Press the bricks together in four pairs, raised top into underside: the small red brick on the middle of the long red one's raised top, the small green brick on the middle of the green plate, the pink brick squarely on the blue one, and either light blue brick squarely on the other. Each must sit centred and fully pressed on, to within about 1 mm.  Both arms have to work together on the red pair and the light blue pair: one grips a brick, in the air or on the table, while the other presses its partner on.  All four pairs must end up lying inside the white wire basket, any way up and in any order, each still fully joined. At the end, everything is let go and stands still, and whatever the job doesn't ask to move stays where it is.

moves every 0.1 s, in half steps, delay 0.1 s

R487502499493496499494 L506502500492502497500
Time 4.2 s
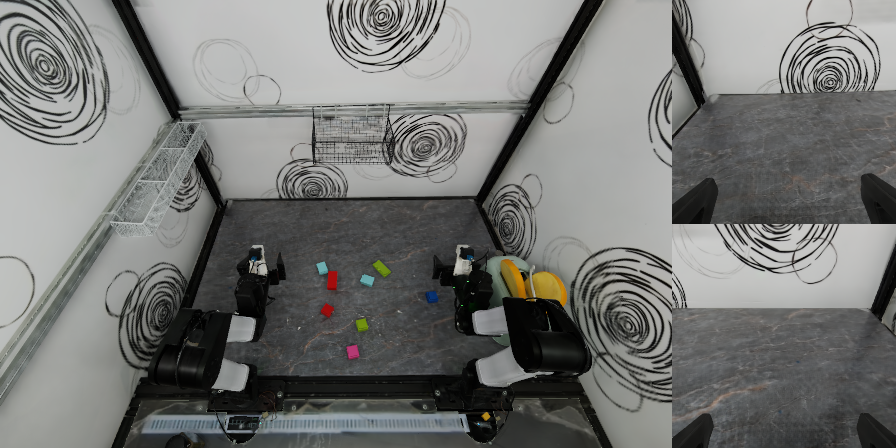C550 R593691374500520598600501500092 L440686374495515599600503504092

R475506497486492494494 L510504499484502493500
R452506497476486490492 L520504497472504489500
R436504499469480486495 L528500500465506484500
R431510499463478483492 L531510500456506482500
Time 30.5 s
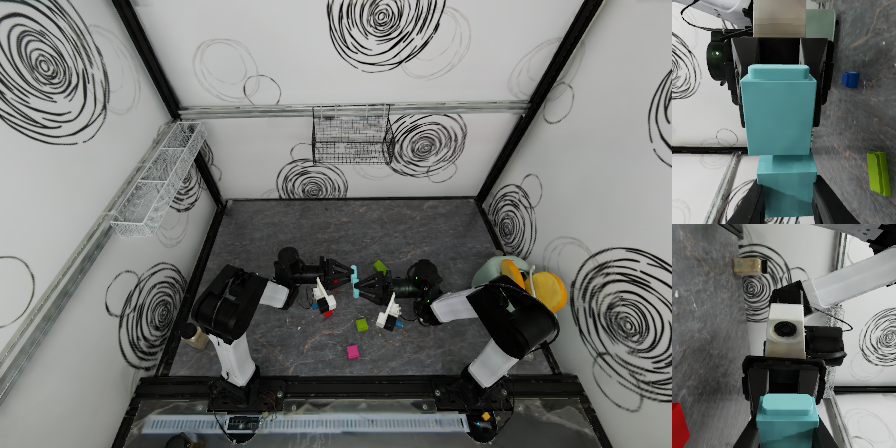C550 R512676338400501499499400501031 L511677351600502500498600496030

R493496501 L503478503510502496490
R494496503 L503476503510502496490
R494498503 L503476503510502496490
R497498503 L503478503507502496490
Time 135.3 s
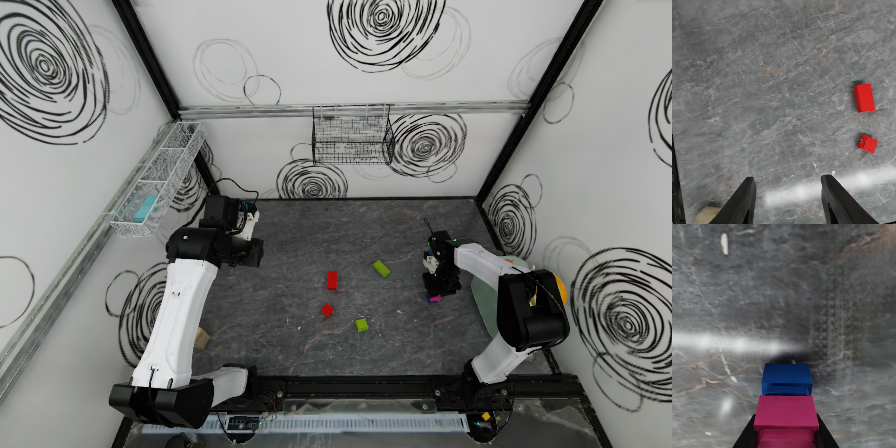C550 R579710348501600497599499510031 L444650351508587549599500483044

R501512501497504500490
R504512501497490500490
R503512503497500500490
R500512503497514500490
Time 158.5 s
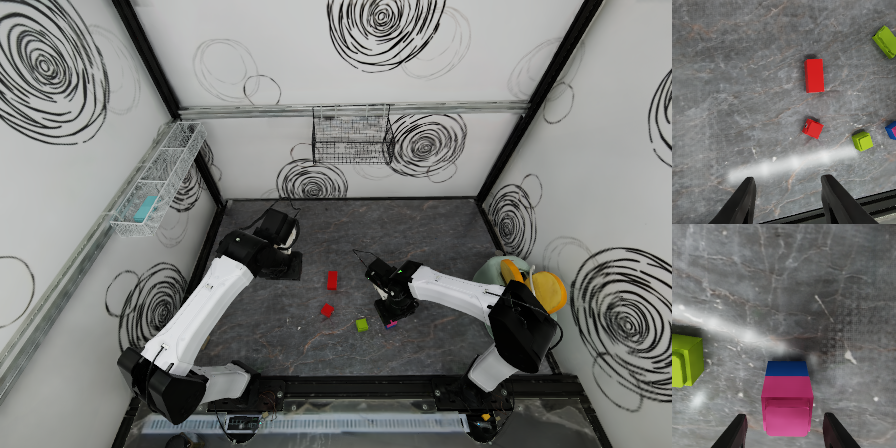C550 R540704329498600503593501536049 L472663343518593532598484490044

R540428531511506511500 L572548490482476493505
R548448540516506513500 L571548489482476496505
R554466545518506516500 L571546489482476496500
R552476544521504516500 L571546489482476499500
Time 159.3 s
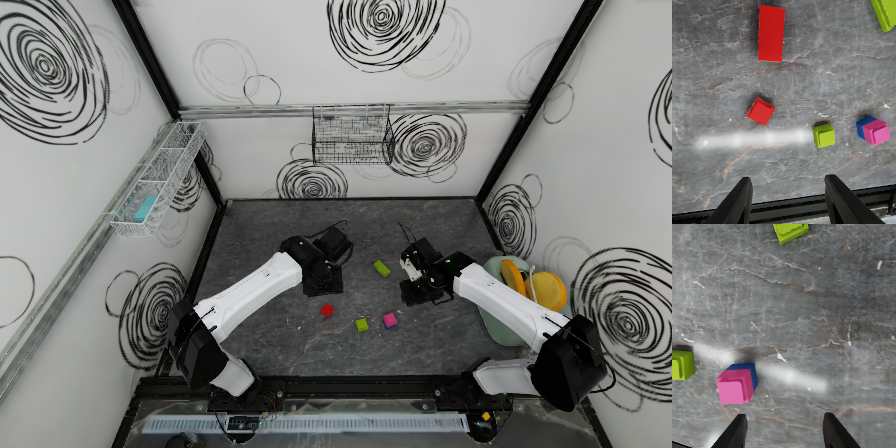C550 R556691340485596522596509525049 L496679337516597516598483507048

R538474561533502513500 L578532490487478501500
R540472562534502511500 L576534489486478503500
R541472564535502510500 L576538486486478503500
R540472562537502508500 L575538484486478506500
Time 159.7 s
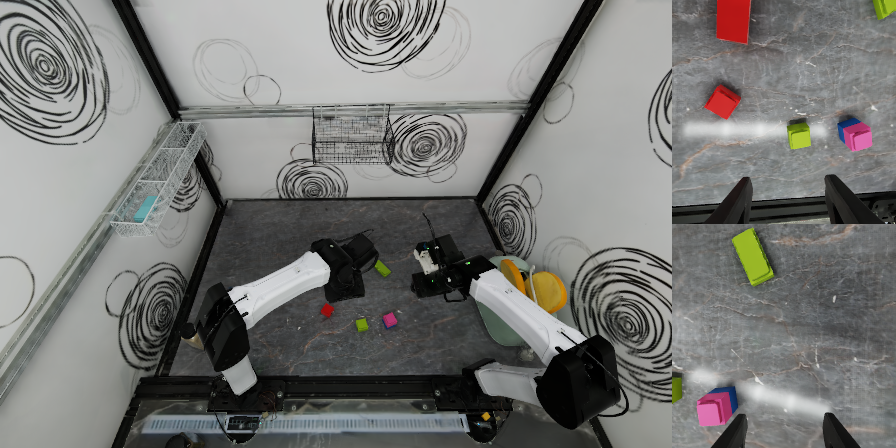C550 R564688347482591536597511521049 L509684335514598511598485515048

R541468564540504506500 L575540482486478506500
R540466565541504504500 L576540480486478508500
R541464566541504504500 L569542479484478510500
R544464566541504501500 L568544477484478513500
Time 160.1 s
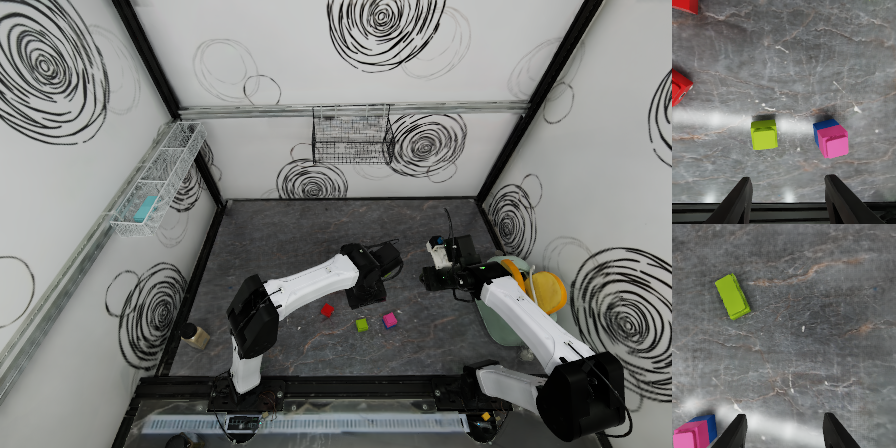C550 R571686354482584551598511518049 L524691333512599507596487523048

R544462566541506499500 L562546475484478516500
R542462565542506497500 L558546473486480517500
R528464554534502497500 L533534476487484516500
R530464552534502494500 L516532479490486516500
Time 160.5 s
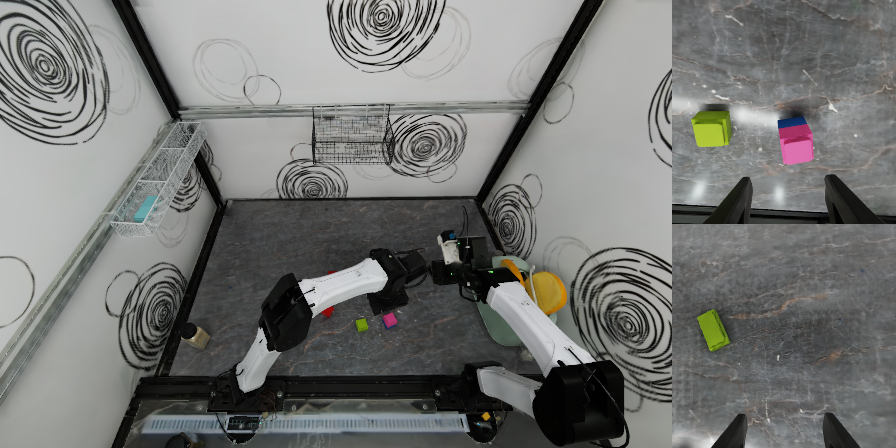C550 R578684360485576563599508514049 L537697331509600504595490530048

R530462552534504494500 L504528482490488516500
R534466551534506494500 L506528486492488514500
R534466545531506494500 L504530487492490514500
R530466541528504494500 L499528484492492514500
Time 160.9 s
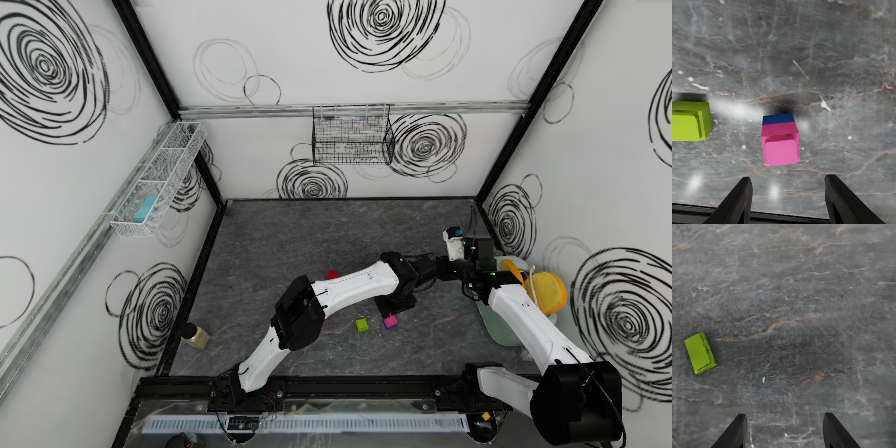C550 R581682365487570571599505512049 L540699330507600503594493534048

R525466537525504494500 L493520484493494513500
R523468534523504494500 L489514486494496511500
R523472531521504493500 L486512489494496511500
R524474530520504492500 L487512490494496511500
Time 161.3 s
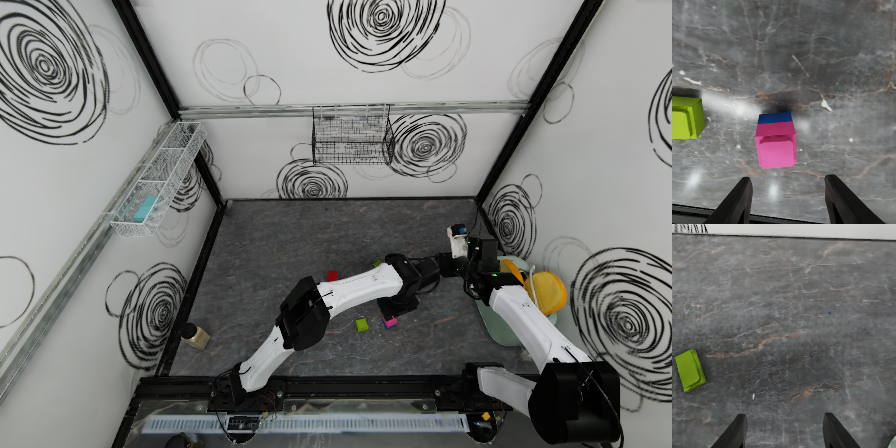C550 R584680368489564576599504511049 L541700329505600502593494535048

R525476528518504493500 L487512490494498511500
R524478527518504493500 L487514490494498511500
R521480524514504494500 L486514492496498510500
R514486520511504494500 L490510493496498507500
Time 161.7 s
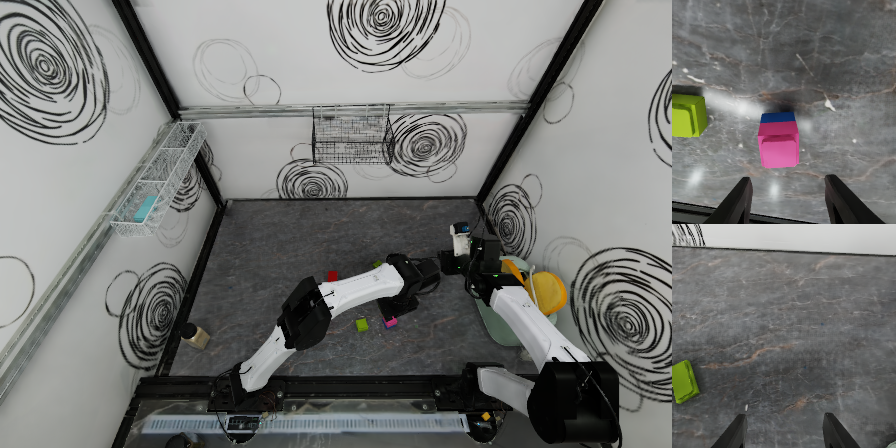C550 R585679370491561579599502510049 L540702328502600500593498536048

R513486518510502496500 L494502497
R513486518510502496500
R513488516508502494500
R513488516508502494500
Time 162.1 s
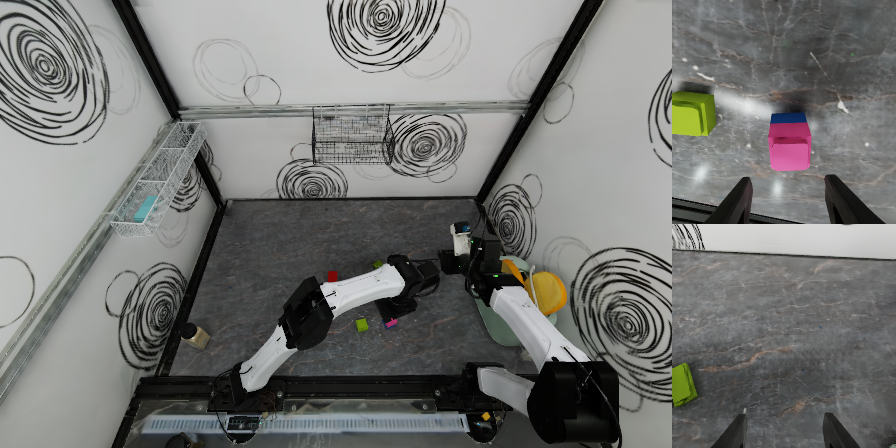C550 R586678370491560580599502510049 L539702328500600500593500537048

R510490513507502496500
R507494510
R504496504
hold
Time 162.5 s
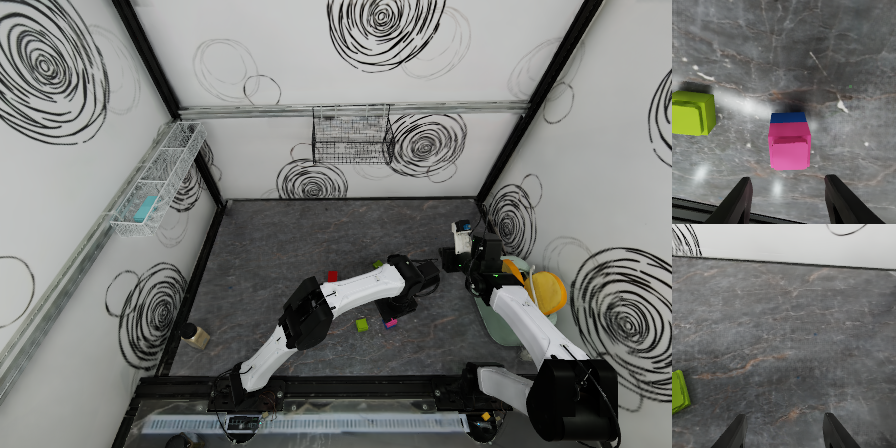C550 R587677372493558581600499509049 L539702328500600500593500537048

hold
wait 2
L503516503
L504528504
L503530503
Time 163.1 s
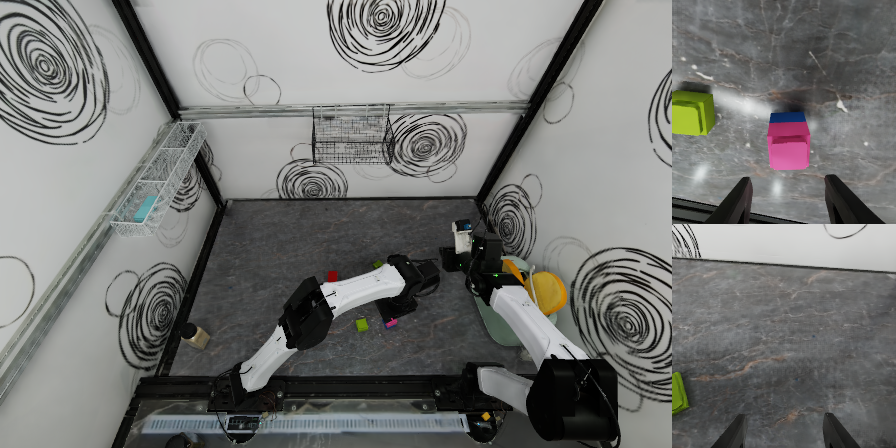C550 R587677372493557582600499509049 L540702328501600500593499537048

L500536500
L499536499
L499534499
L496532499
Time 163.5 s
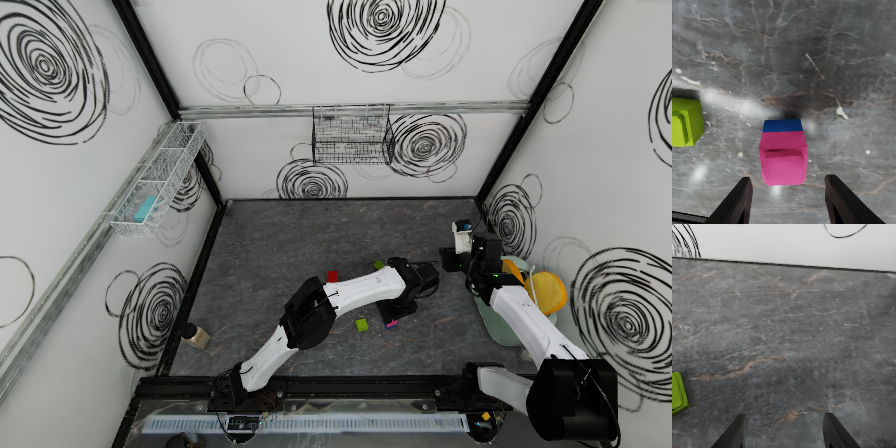C550 R587677372493557582600499509049 L540706328501600500593499537048

L496526499
L496526499
L499526499
L496528499
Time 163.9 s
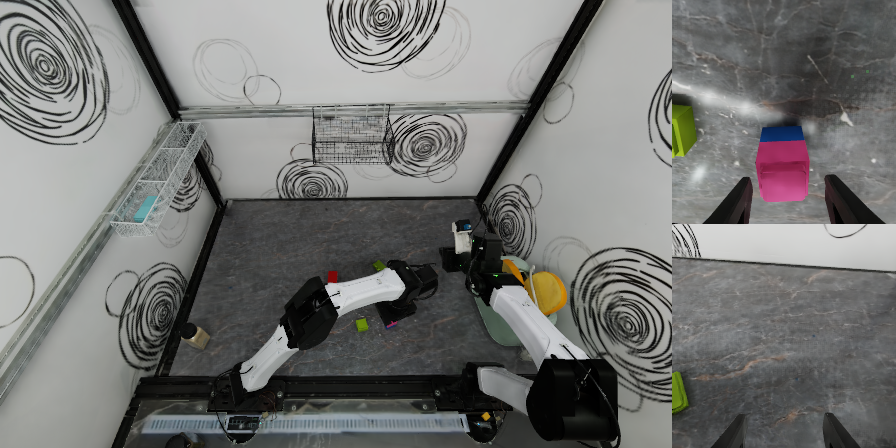C550 R587677372493558582600499509049 L540709328502600500593499537048

L496522499
L494518497
L494512497
L493512496
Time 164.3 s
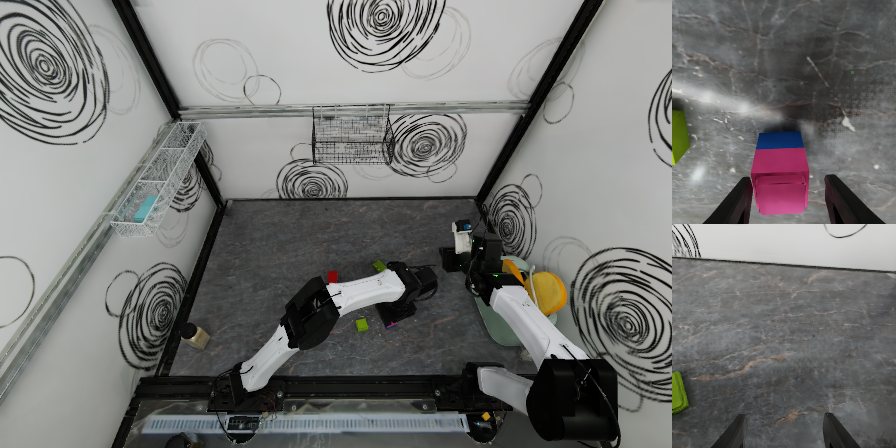C550 R587677372493558581600499509049 L541710329502600500593498537048

L493512496
L493512496
L494508497
L497504500
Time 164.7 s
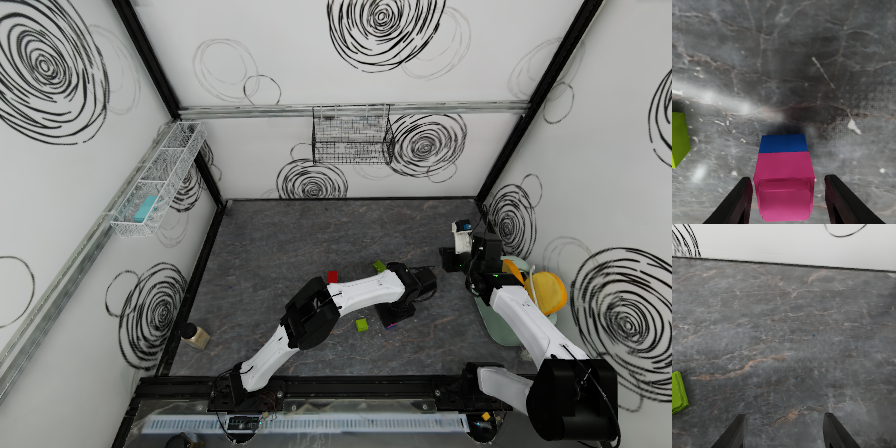C550 R587677372493558581600499509049 L540711328501600500593499537048

hold
hold
hold
L499500499500500500460
L499500499500500500460
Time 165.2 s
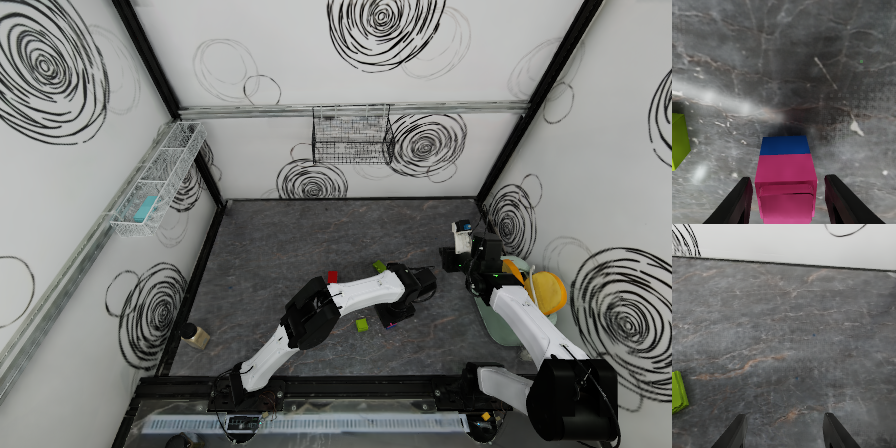C550 R587677372493558581600499509049 L540712328501600499593499537030

L500500500500500500471
L500500500500500500471
R484504496494496500500 L497476500500500500471
R467510490490492501500 L494450500
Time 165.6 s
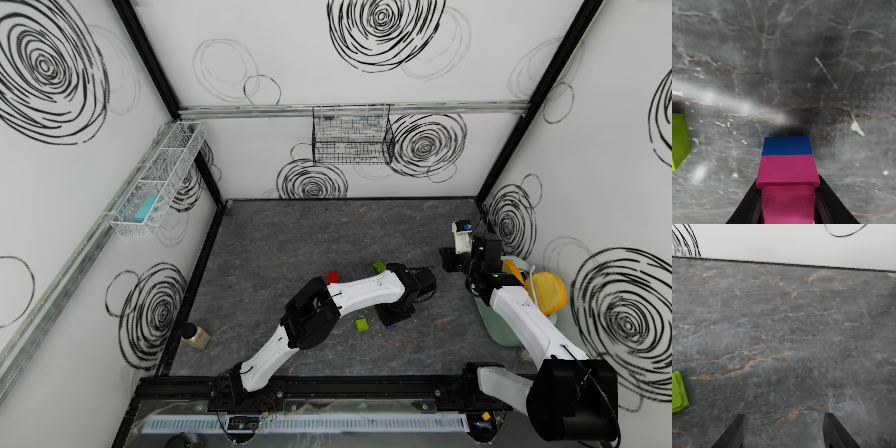C550 R587677372493558581600499509049 L540712328501600500593499537030

R449514483486486500500 L480426503503500494490
R436512482483484500500 L469404508507500487490
R434510482483484500500 L458390511511500483490
R456500493489490500500 L469402514511500483490
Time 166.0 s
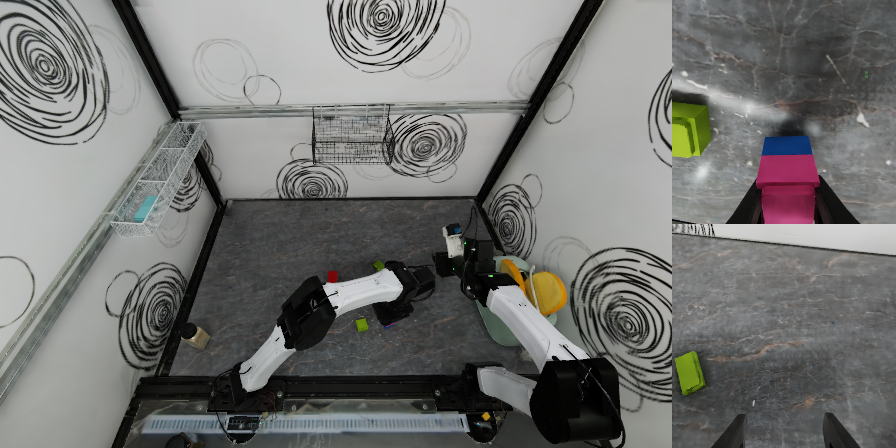C550 R579681368487565575598500518049 L536705327501600500593499537030

R458502494489490500500 L466406520513502482490
R452506492486490500500 L455420520513502484490
R438510486483486500500 L438420523514502483490
R453504493489490500500 L459426524514502483490
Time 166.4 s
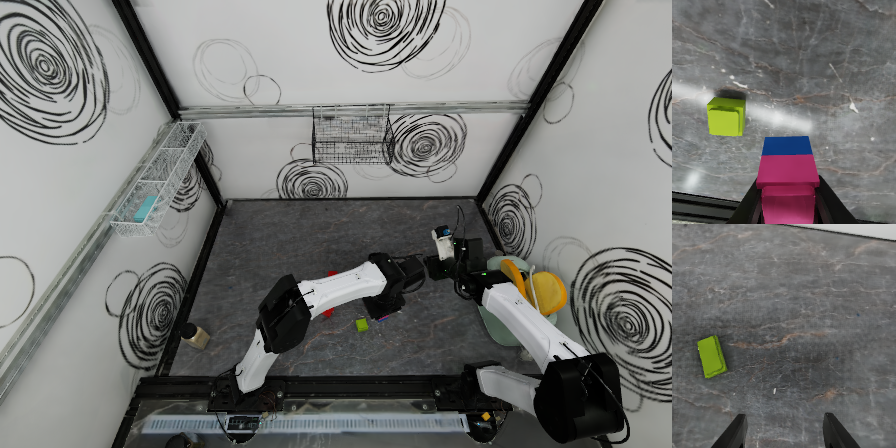C550 R571683365482570569597500525049 L528696329507600503593493537030

R456504493487492499500 L460420525517502480490
R452506492486490497500 L456424524518504482490
R438506489483486497500 L436424524520504483490
R455504492487492499500 L453434524518502484490
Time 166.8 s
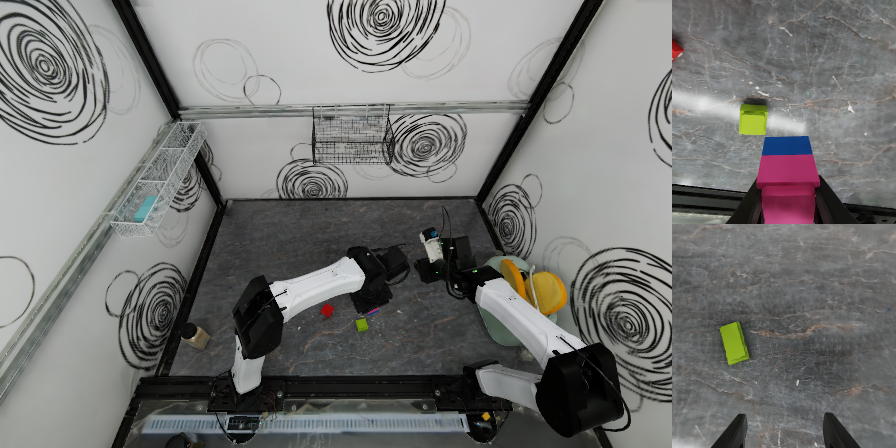C550 R564684363478575563595501532049 L520688330513599507592486537030

R456506490487492499500 L456428527521504484490
R452508489486492497500 L453430527523504486490
R438510486484486496500 L438428528524504487490
R453506490489490497500 L452436525521502487490
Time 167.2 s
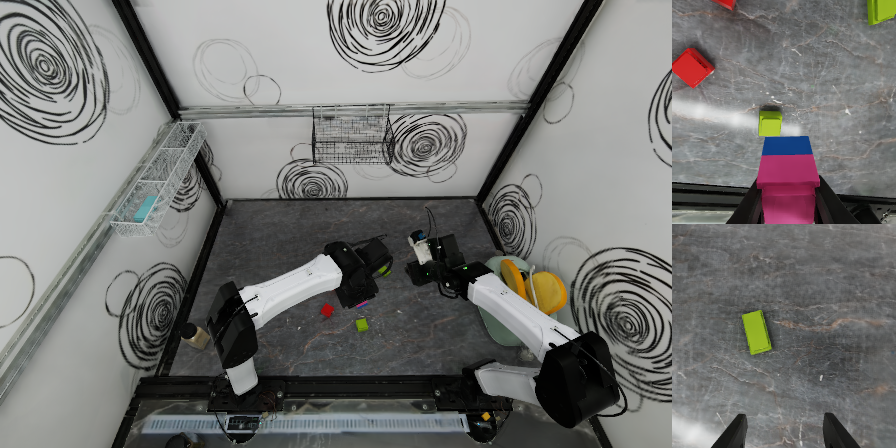C550 R556686360476579556592502538049 L512680333518598513591479535030

R456506490487492496500 L451432524524502487490
R452508489486492494500 L446432523524504490490
R436510487483488494500 L432428525527502490490
R453508490487490496500 L449436523523502492490
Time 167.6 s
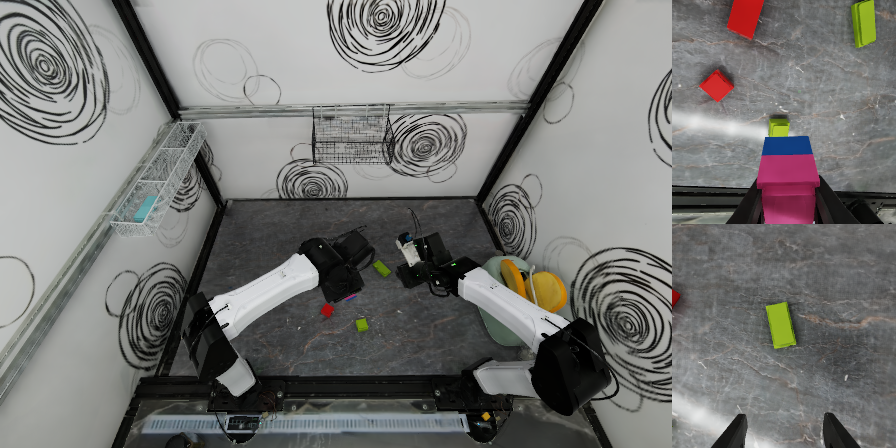C550 R549688358474583549590502544049 L504673335523595520590471533030

R456508487486492494500 L446436520524502493490
R450508484486490494500 L443438520524504496490
R436512482484486493500 L429432523527502496490
R453510484487490493500 L443440517524502496490
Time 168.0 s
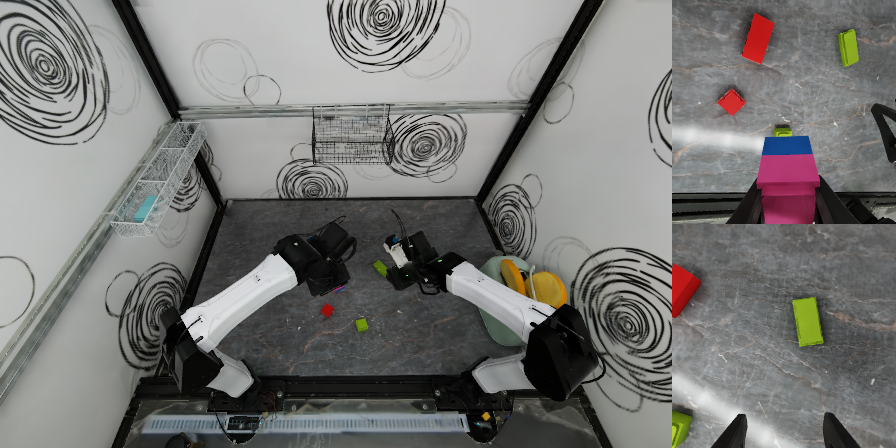C550 R541690356473587542587502550049 L496666338526593528589466531030

R456512484486490492500 L442438516524502496490
R452512483486490492500 L439440516525504497490
R438514483484486490500 L426432520527502499490
R453512484487490493500 L445442513524502499490
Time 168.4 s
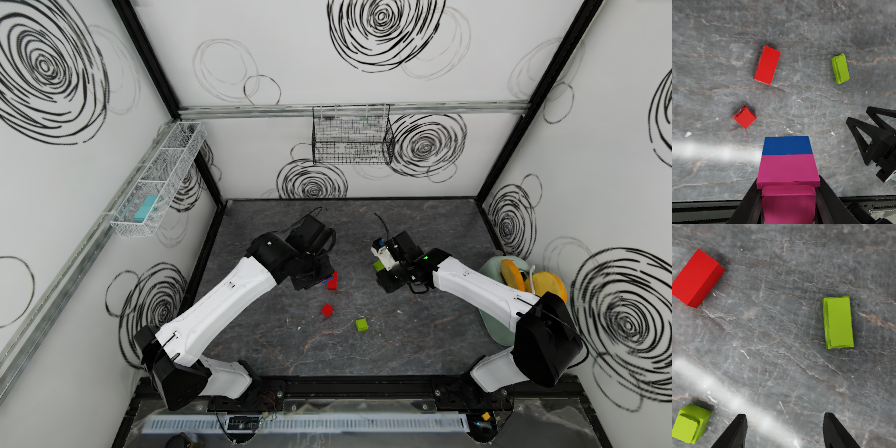C550 R534692353474590534583502556049 L486659340527589536588462529030

R456514484487492490500 L448438513524504499490
R455514480486490489500 L445432516527504499490
R438516477484486487500 L431420521533502499490
R435520475483484486500 L428406521537502497490
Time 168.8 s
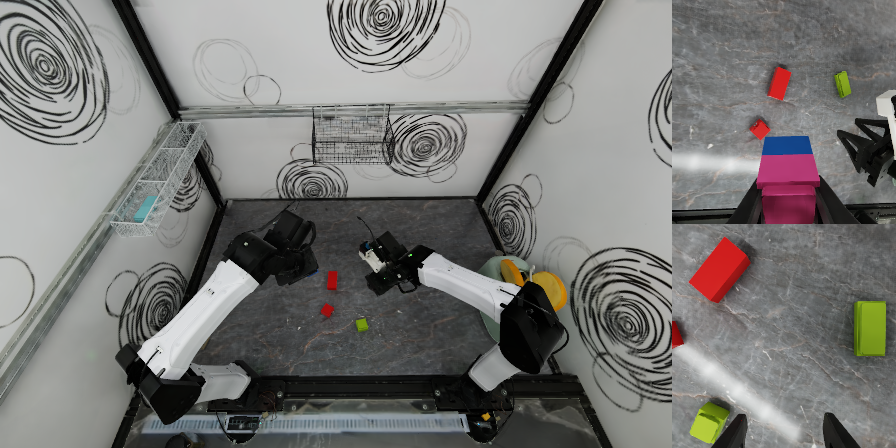C550 R526693351476593528579502561049 L477654343524587542588462528030

R438522472482484484500 L431402521538504499490
R441522472483486483500 L432404523537504500490
R442522470483486483500 L435410525537506503490
R443524469483484483500 L434414527537506506490
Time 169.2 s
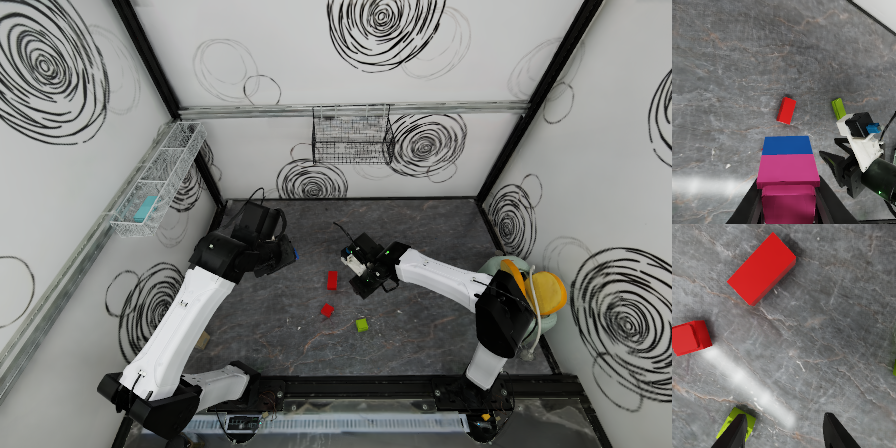C550 R516696348479596520573502568049 L465644347522582554588460525030

R445524467483484480500 L435412528538506507490
R446524466483484480500 L436410530540506508490
R445526465484484479500 L438408534541506510490
R449528463483482477500 L439406538541506510490
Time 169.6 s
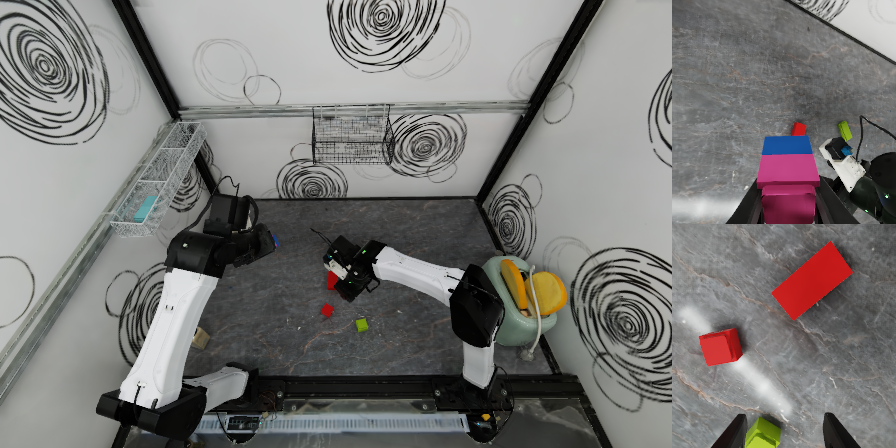C550 R505698345484598513567501574049 L453638351517577562589461524030

R452530463484482476500 L441406545542506511490
R456532465484482476500 L443408554542506514490
R458534463484482476500 L445412558544506516490
R470536467487482476500 L443410562544504518490
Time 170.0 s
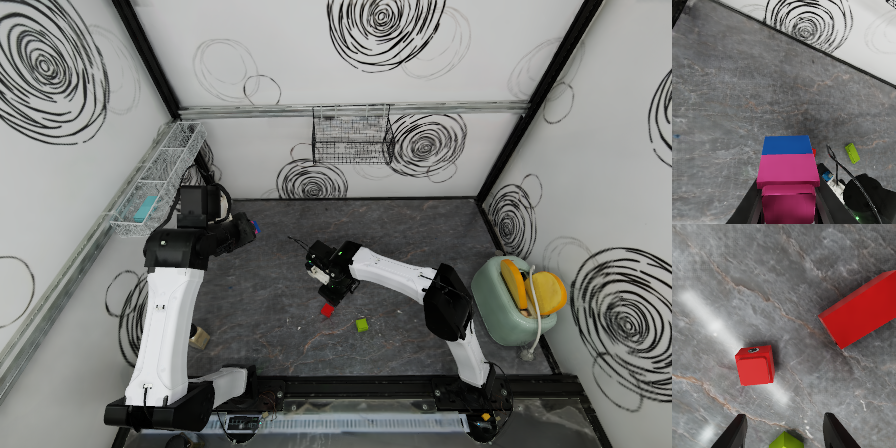C550 R495701343489599507561501579049 L442631357512571570591464521030

R483540469487484476500 L442406564545504520490
R493540470489486477500 L442402566545502523490
R500530477490490482500 L442404569545502523490
R504522482493492487500 L442406569545500525490
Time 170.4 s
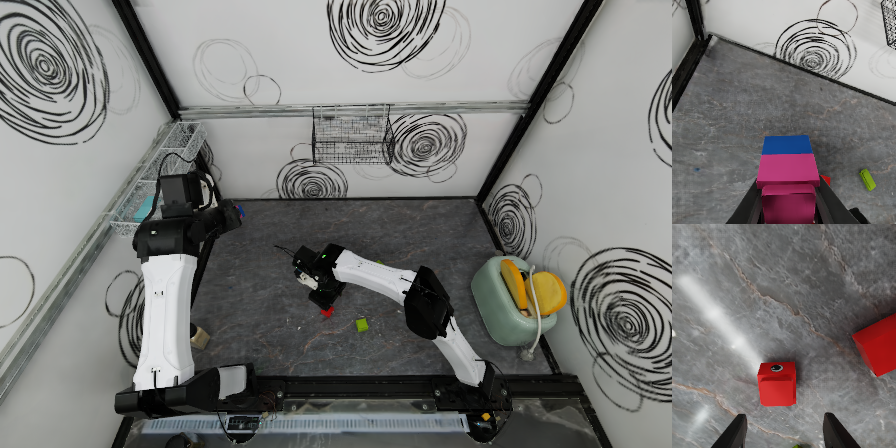C550 R491705341495600503557500582049 L432626366505564577593469520030

R507516484494494489500 L441406571545498525490
R506514486496494490500 L439402572545498528490
R504514487496496490500 L438398574544496530490
R503514489496496490500 L435396574544494533490
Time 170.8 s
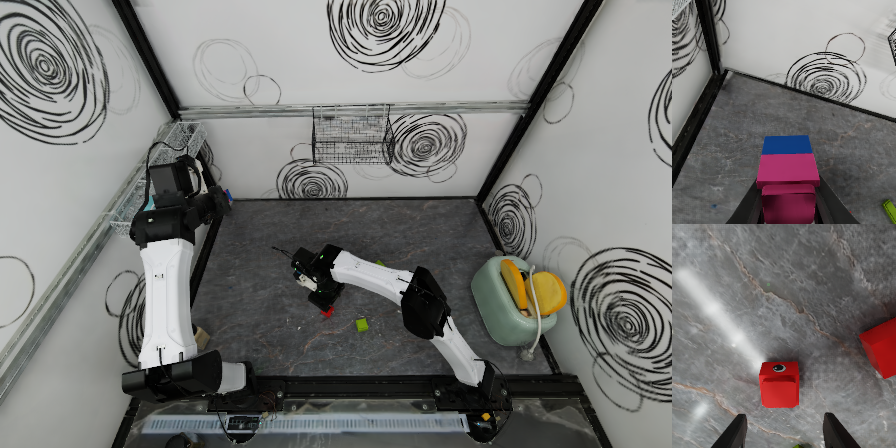C550 R491705340497600502556500583049 L423622377498556583595475519030

R503514489496496493500 L453408550538496527490
R504510490497496494500 L451408547538494527490
R504504493 L445404550537492528490
R503502497 L432398562540488531490
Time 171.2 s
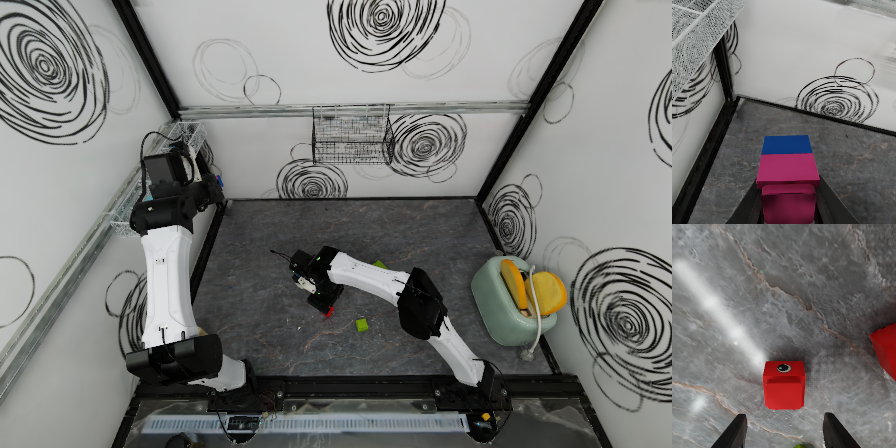C550 R491706339500600501554500584049 L416618385492549587597482519031

L425404566538488533490
L422410564535488533490
L421408559535488533490
L418412554533490530490
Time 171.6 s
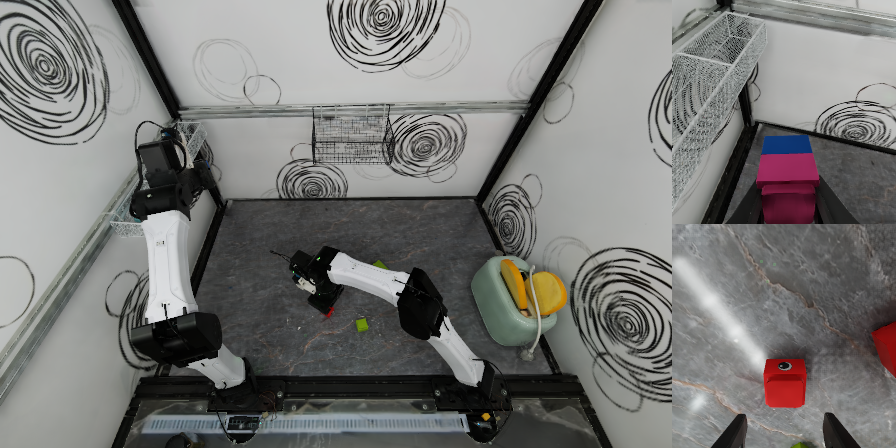C550 R492706339500600501554499584049 L405615397483542589597491523031

L417420550531492525490
L415428545528494523490
L419438541525498520490
L426444540523500517490
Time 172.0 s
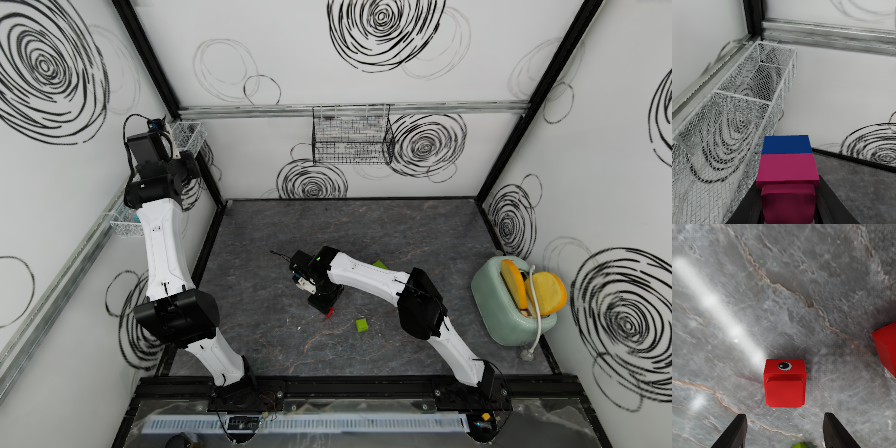C550 R492706339500600501554499584049 L391614405475537589596497528031

L435446537523504514490
L442446533521504513490
L448450530520506511490
L452454525517506511490
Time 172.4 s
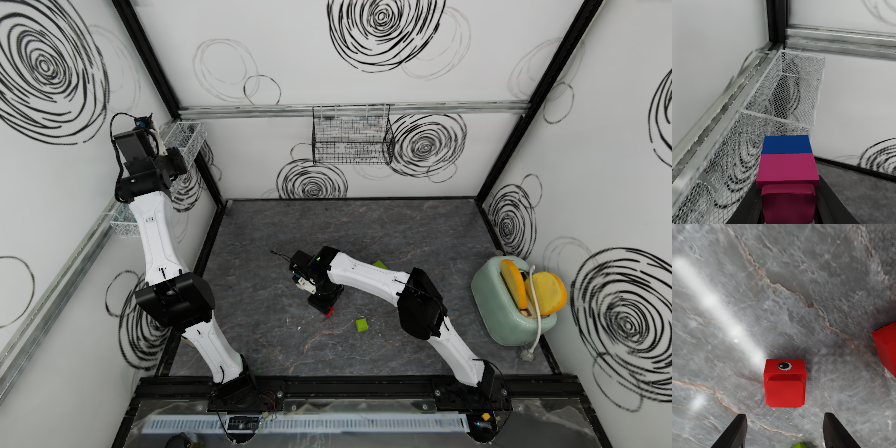C550 R492706339500600501554499584049 L380615411474535590596497529031

L467460516514506511490
L482474507508508508490
L494482503504510507490
L496478501504512507490
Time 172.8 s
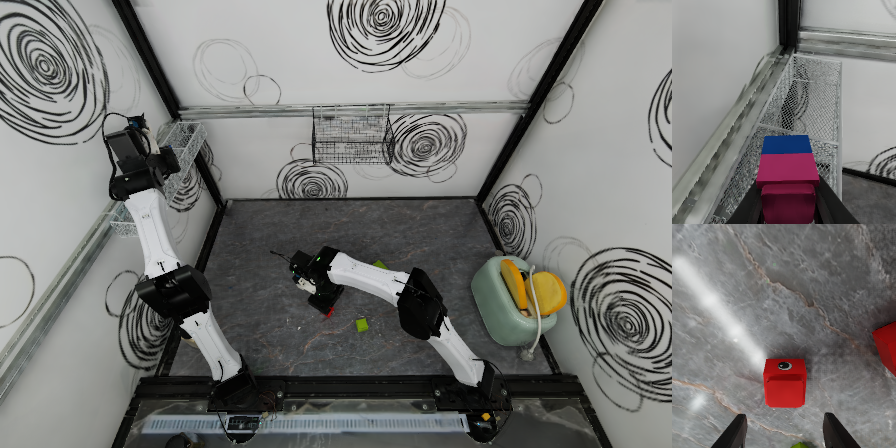C550 R492707339500600500554499584049 L376618414476536590596498527031

L496478501506510508490
L494478500507508507490
L496478499507508507490
L496480501507508507490
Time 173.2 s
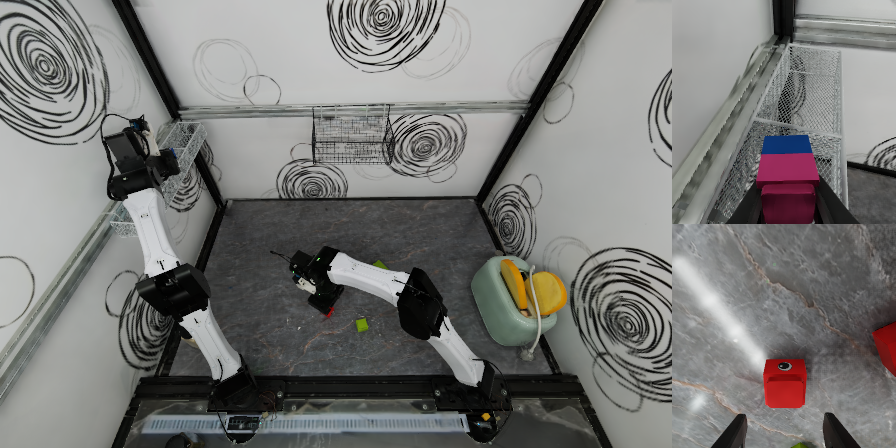C550 R492707339500600501554499584049 L376619414479538590597498524031

L496484501504508507490
L494490503503506506490
L494490503503506506490
L493490501503504506490
